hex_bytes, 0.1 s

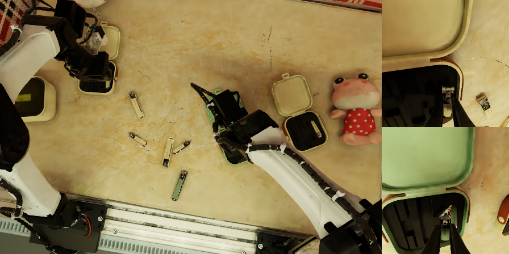R 149 707 97, 24 97 11, 91 -26 32, 11. L -247 718 281, 25 97 -4, 96 -26 -7, 11. Camera 750, 0 98 18, 100 0 0

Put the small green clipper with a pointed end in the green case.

8018027FC800800800FF280080A801800800800FF9
